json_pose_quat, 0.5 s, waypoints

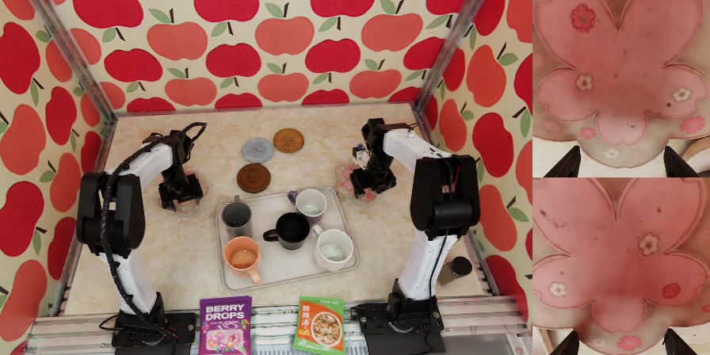R 339 -288 51, -6 -1 -100, 20 -98 0, 66. L 329 249 48, -8 0 -100, 31 -95 -2, 65. Camera -135 20 890, 54 -1 -84, -4 -100 -2
{"right": {"position": [0.339, -0.288, 0.051], "rotation": [0.001, 0.994, 0.103, -0.032], "gripper": 0.066}, "left": {"position": [0.329, 0.249, 0.048], "rotation": [0.004, -0.987, -0.157, 0.039], "gripper": 0.065}}

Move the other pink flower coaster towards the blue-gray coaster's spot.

{"right": {"position": [0.300, -0.345, 0.053], "rotation": [0.004, 0.999, 0.046, -0.013], "gripper": 0.062}, "left": {"position": [0.279, 0.281, 0.049], "rotation": [0.003, -0.997, -0.076, 0.014], "gripper": 0.060}}
